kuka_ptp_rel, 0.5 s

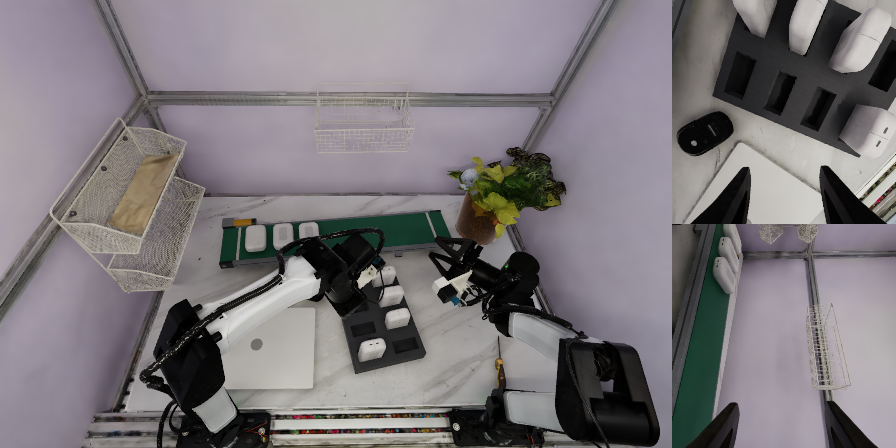R joints -6 76 27 50 -57 -89, 344 -192 229, 63 78 -1, 2 0 100, 61. L joints -49 95 84 -63 -1 7, 243 30 166, 20 -20 -96, -83 -56 -6, 47. Camera -119 70 887, 64 -2 -77, -2 -100 1

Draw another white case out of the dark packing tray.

R: GRIP(59.7)
L: PTP_REL {A1 -8.90, A2 1.82, A3 -3.32, A4 2.93, A5 2.31, A6 5.01}
L: GRIP(47.3)
